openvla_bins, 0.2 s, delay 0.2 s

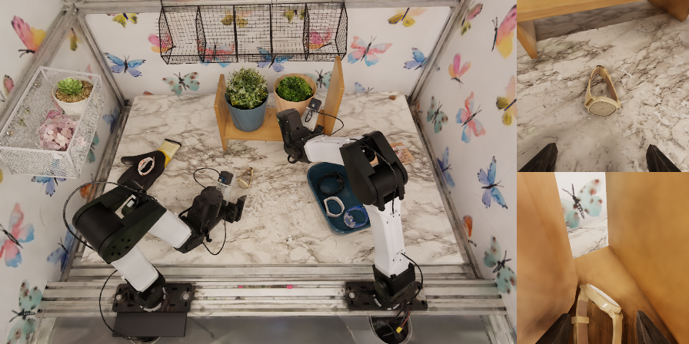R 172 -155 1032, 39 -45 80, 89 42 -20, 51. L -79 70 953, 39 -40 83, 90 35 -25, 71. Camera 883, -2 -55 -83

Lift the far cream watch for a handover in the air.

123 136 113 128 128 128 148 136 122 144 127 127 129 208
